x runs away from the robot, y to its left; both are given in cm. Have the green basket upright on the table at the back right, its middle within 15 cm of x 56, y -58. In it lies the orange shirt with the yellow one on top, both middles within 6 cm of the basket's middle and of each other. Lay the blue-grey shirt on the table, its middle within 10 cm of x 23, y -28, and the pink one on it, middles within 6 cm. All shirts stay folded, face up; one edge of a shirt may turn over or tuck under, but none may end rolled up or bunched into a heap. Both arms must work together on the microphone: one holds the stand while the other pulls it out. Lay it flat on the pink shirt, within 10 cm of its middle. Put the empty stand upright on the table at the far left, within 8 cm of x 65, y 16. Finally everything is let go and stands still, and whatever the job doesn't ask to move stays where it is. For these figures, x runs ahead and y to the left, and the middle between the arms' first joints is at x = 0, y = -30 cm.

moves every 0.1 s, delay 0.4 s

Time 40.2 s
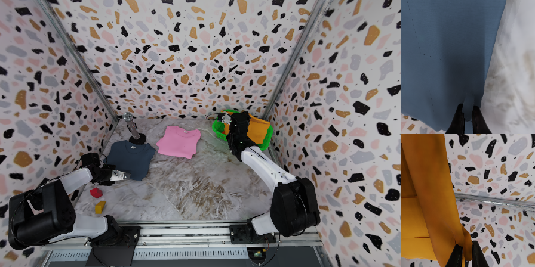C550 R558616384548507587494401511009 L383695337502591541492541409010

R499498499 L500508492496498500491
L501508492496498500491
L501508492496498500491
L500508492496498500491
L501508492496498500491
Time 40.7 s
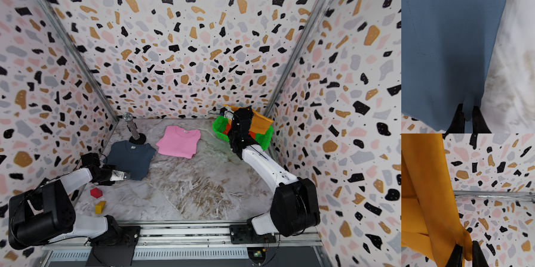C550 R560609384551500586497400502009 L383695337502591541492541409010

L501508492496498500491
L501508492496498500491
L500508492496498500491
L500508492496498500491
L501508492496498500491
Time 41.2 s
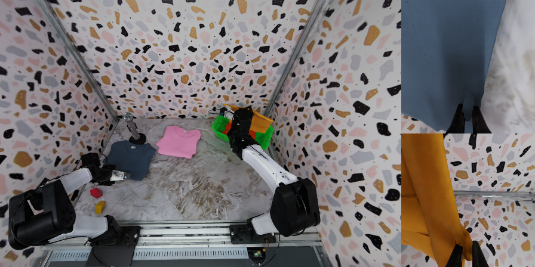C550 R560609384551500586497400501009 L383695337502591541492541409010

L501508492496498500491
L501508492496498500491
L501508492496498500491
L500508492496498500491
L500508492496498500491
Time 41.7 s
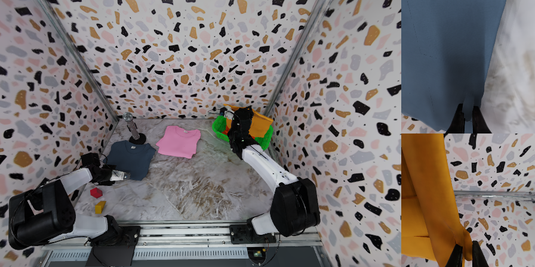C550 R560609384551500586497400501009 L383695337502591541492541409010

L500508492496498500491
L501508492496498500491
L501508492496498500491
L501508492496498500491
R500502501 L500508492496498500491
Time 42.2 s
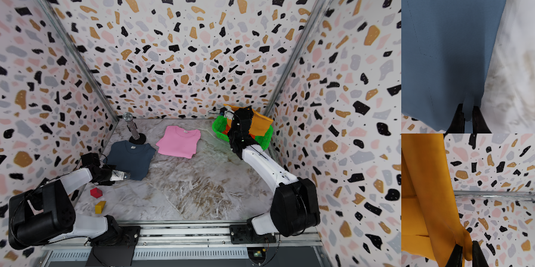C550 R560609384551499586497400501009 L383695337502591541492541409010

R500502501 L500508492496498500491
R500502501 L501508492496498500491
R499502500 L501508492496498500491
L500508492496498500491
L500508492496498500491
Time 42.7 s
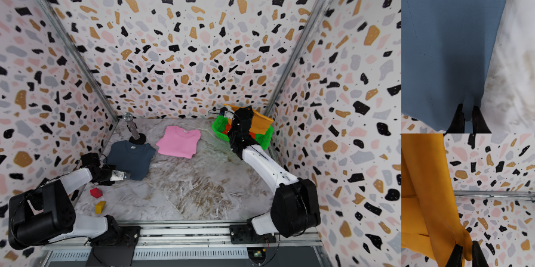C550 R560608384551499586497400501009 L383695337502591541492541409010

L500508493496498500491
L501508493496498500491
L500508493496498500491
L500508492496498500491
L500508492496498500491
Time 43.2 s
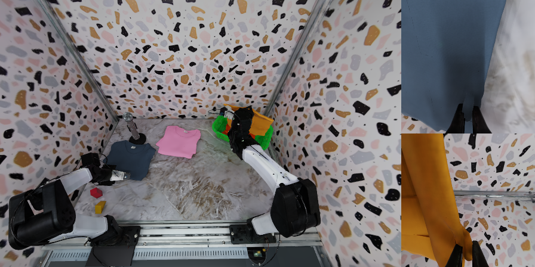C550 R560609384551500586497400501009 L383695337502591541492541409010

L500508493496498500491
L500508493496498500491
L500508493496498500491
R502501510501499500492 L506501482494498500491
R504501520503498499492 L511495471491499500491
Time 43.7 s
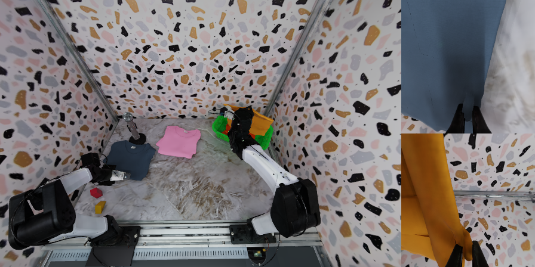C550 R560609384551500586497400501009 L383695337502591541492541409010

R509506532503498500492 L517491461490499501491
R515508540503499500492 L522489454490500501491
R517506543503499500492 L526488455492501500491
R511497530505498500492 L519492467494501500491
R510495530506497500492 L521496470496501500491
R512496533506497501492 L524499470497501500491
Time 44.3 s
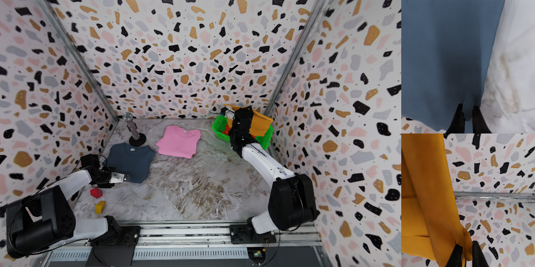C550 R562612389551501586497400503009 L385694331501593537493537407010

R516499541506498500492 L530498467
R513500531505499500492 L522497475
R512503531504499500492 L523498476497500500491
R513501533505498500492 L526500476495500500491
R516500541506498500492 L533500473494501501491
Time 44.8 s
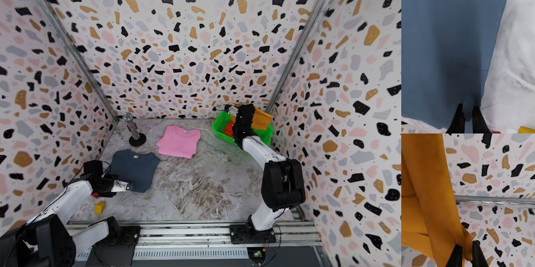C550 R569617401551501586497400503009 L394691318501595532491532406010

R514500531505498500492 L523500477495499501491
R512508526503499501492 L523500478494497501491
R510512525503498501492 L526501477493496501491
R510514528503499502492 L533500477493498502491
R502521512500499503492 L535499478495497501491
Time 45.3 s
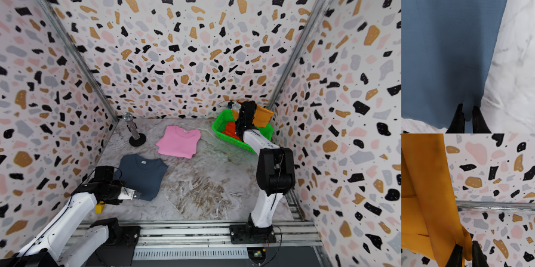C550 R576622414551501586497400503009 L406691310503596528484528405010

R494525494497499504492 L533498482498494501491
R486526480495499505492 L534497486501493500491
R488515482497500504492 L522496493502492500491
R485504482496499506492 L525494497505491498491
R485504481493500507492 L532492500508492497491
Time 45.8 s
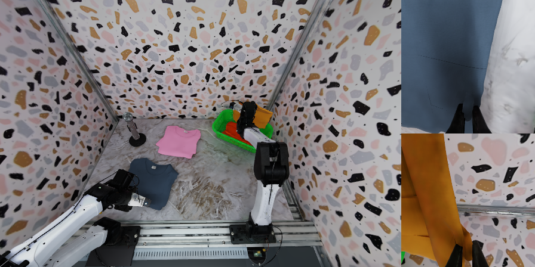C550 R580631420551504586499400506009 L420692302503598520478520404010

R485514477488500508492 L540492500510495497491
R485517477486501509492 L546492502511495496491
R487518477485501510492 L548491507511494494491
R488519478484501509492 L550491508511494493491
R488519478483501509492 L553491510510494492492
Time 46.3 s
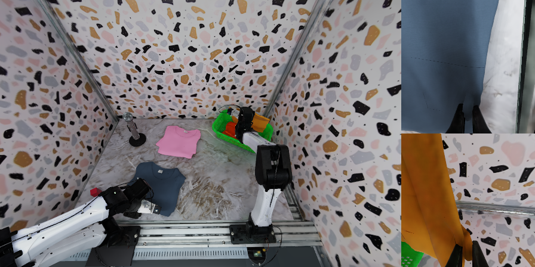C550 R576638414549515586505401514009 L431693295500598519477518404010

R486519479483500509492 L555493509509495493492
R487516480483500509492 L554494509508496493492
R486516478481500511492 L553495508507498493492
R485518476479500512492 L551496507506498493492
R484523475477500513492 L538496506505499493492
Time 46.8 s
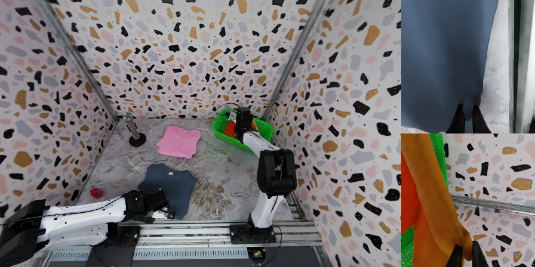C550 R572644406547535581516406531009 L447694292499597524476523406010

R484528474475499514492 L525496504504499494492
R484533475473499514492 L513496503502499494492
R485539476472499514492 L511496502502500495492
R489548482473499513492 L511496502502500495492
R493553484475499511492 L511496502502500495492
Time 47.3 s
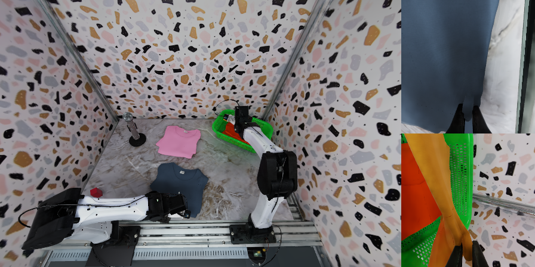C550 R568648400542556571528417549009 L462694294500596529478528407009

R495551487479499509492 L510496502502500496492
R497541489483500506492 L508496501501500496492
R499532493487500504492 L505496501
R501526497491500503492 L503497501
R503525499492500503492 L502497500
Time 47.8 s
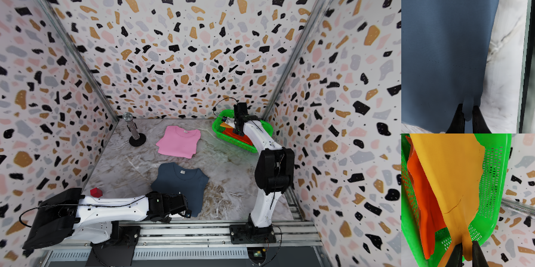C550 R564658395531577556539436566009 L463694294502596530479529407009

R502524499492500502492 L501497500
R501523499493500502492 L500497500
R500521499493500501492 L500498500
R500523498493500501492
R500523497492500501492
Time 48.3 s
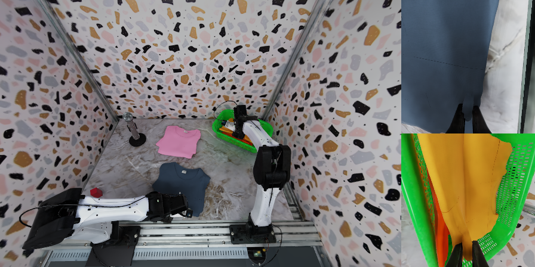C550 R564665394526583548542445572009 L465694295504595530480530407009

R500521496492499501492
R500518495493499501492 L498499500
R499516495493499501492 L498499500
R499516495493499501492 L498499500
R499516495493499501492
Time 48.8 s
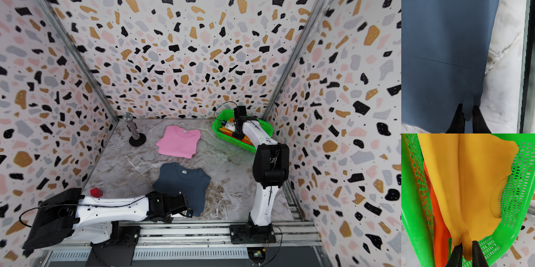C550 R564668395526584547543446572009 L466694295505595530480530407009

R499515494493499501492
R499512493494499500492
R499509492495499500492
R499508492495499500492
R500508493495499500492
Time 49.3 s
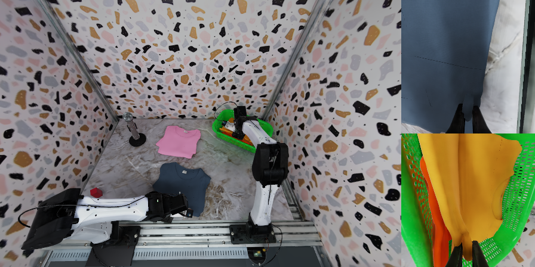C550 R564669396526585546544447573009 L466693295505595530480530407009

R499507494496499500492
R500507494496500500492
R500506494497500500492
R500506495
R500505496
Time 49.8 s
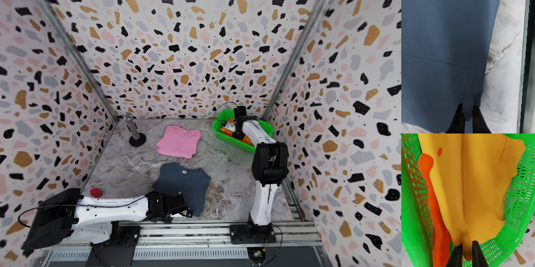C550 R564670396525586545544448573009 L466693295505595530480530407009

R500505496
R501505496
R500505496
R500505496
R500505496
R500505496
R500504496498500499518 L500500500500500500527
R500504496498500499518 L500500500500500500527
R500504496498500500514 L500500500500500500520
R498506493496499501500
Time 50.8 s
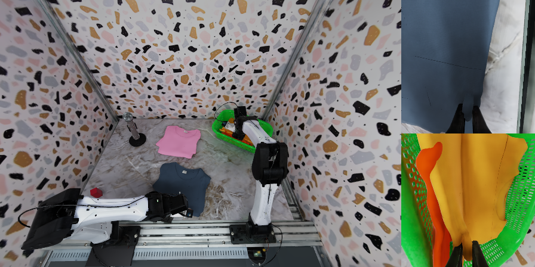C550 R565671395525586545544449574009 L466693295505595530480530407009

R497506493496499501500
R497506493496499501500
R497493493496499501500 L500487499
R497480492496499501500 L499472498
R495460489499497503500 L499452505
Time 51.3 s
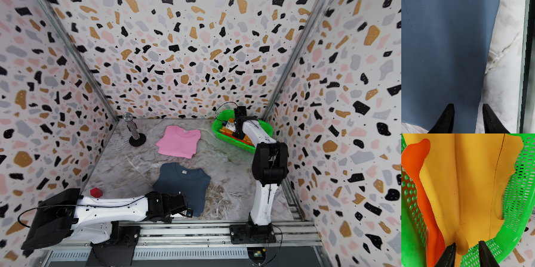C550 R565670396526585546544447573025 L466693295505595530480530407034

R494440491504496504500 L496440512
R493433499515495507500 L491456524500501503500
R494428503523495509500 L485478533499501506500
R494431503527494510500 L482497537499502508500
R496441510526495508500 L488503527498504507500
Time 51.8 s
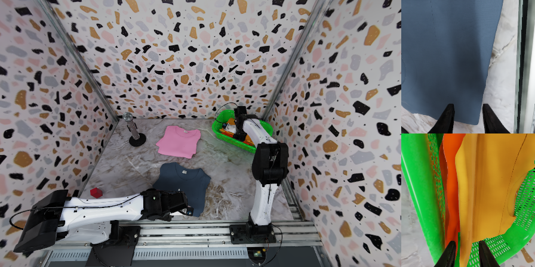C550 R565671389524591534543458580025 L467683296508595531481532407034

R496449515526495508500 L495503529499505504500
R495453516527494509500 L499502533499505503500
R495452513528494510500 L500501542499504501500
R496448517529495508500 L503502535500504500500
R495444519531495508500 L504502535500505500505
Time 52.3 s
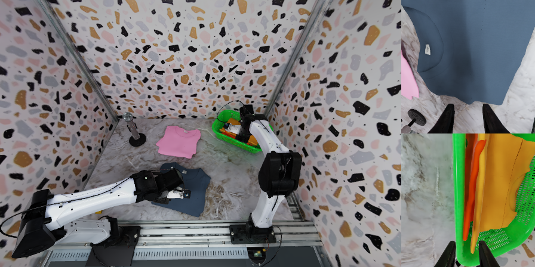C550 R562661380513592538543460581025 L463672309505594533483534407034

R494444518531494509500 L504502537500505500505
R495446514531493510500 L503502545500504499500
R496446517530495508500 L503503538500503499500
R495445517530494508500 L503503536500504499500
R494444516531494508500 L504503538500504499500
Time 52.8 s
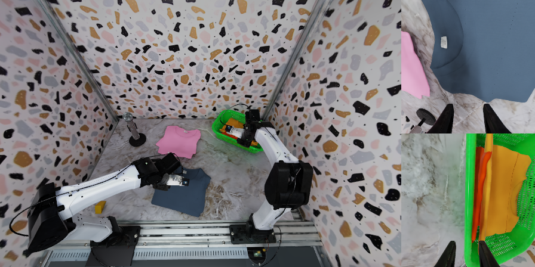C550 R560660374500589546543459580025 L461671323504594533481534408037

R495444512531493509500 L503503545500504499500
R497444514530494507500 L503504538
R496443515530494507500 L503504536500504499500
R495444514530494507500 L503504537499504499500
R495445510530494508500 L501504545499503499500
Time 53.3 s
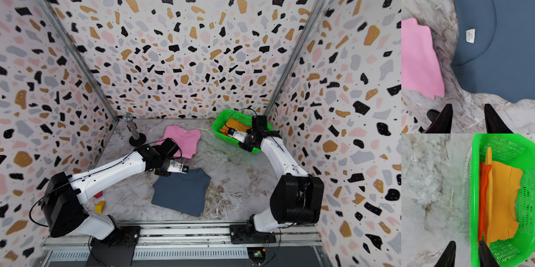C550 R558658369486583555545456578025 L460670338504594535480535408039

R497445513529495506500 L500506536
R498446517527496503500 L499512533498503500505
R499448521524497500500 L499515533498503501505
R501452521522498499500 L499517541498503500500
R502453520521499498500 L498517533498502500500
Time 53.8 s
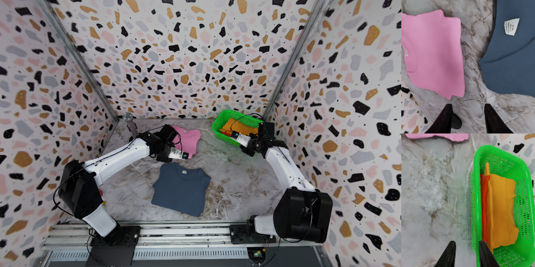C550 R557655365474574562547453575025 L459668355506593537480538410039

R503454520521500498500 L498530520497502500500
R503456519520500498500 L500538509498503500500
R503463518517501498500 L502544506498503499500
R503473515513501498500 L500547505498502499500
R503482513509501498500 L500538506
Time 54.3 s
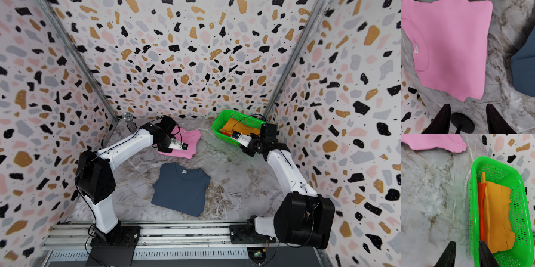C550 R555652365470569566546450573025 L458670369505592538479538410043

R502489508505501499500 L501531505
R502494505503501499500 L502527503
R501498502 L502528499
L501528498
R501503499 L501526498
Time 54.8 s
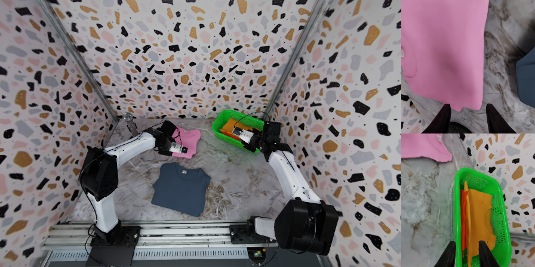C550 R556643369471559575545440566025 L457679370505593537477537410043

R501503499 L501525498
R501503499 L501525498
R501503499 L501525497497500500500
R500503499 L501522498497500500500
R500503499 L501521498497500500500
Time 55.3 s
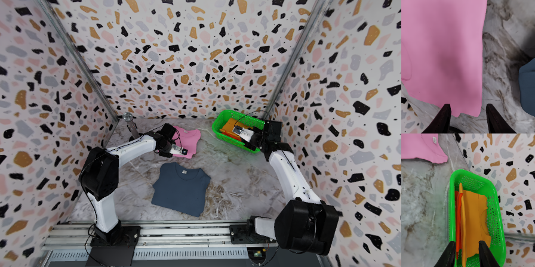C550 R556641370471557577545437564025 L457684370506592538477539411043

R499503499 L501520497497501500500
R500502499 L500520497497501500500
R500502499 L500520497496501500500
R500502499 L501519497496500500500
R499502499 L501516497497500500500
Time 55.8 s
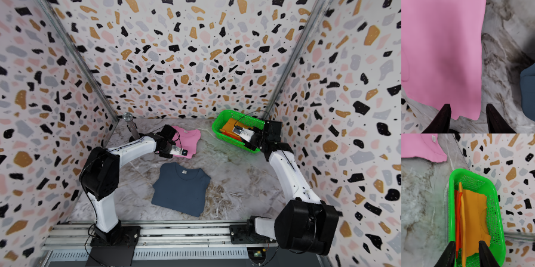C550 R556641370472557577545437563025 L457685370506592539477539411043

R499502499 L500510498
R500502499 L500503499
R500502499
hold
hold
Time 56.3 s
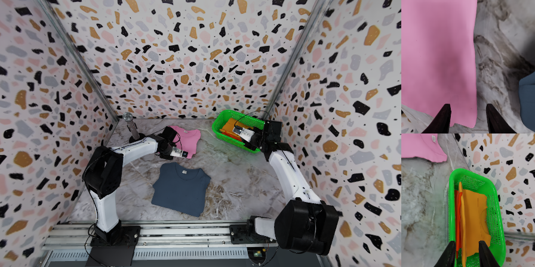C550 R557641370472558577545437563025 L457690369506593536477537410043

hold
L498503500499501500500
L497505501
L497507501
L497510501
L498511500
L499511500
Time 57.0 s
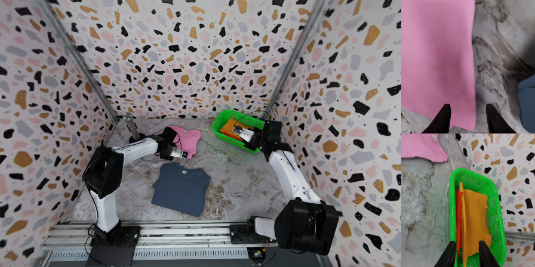C550 R556641370472558577545438564025 L457690369507593536477537410043

L500511500
L500511500
L500511500
L500511500
L500511501
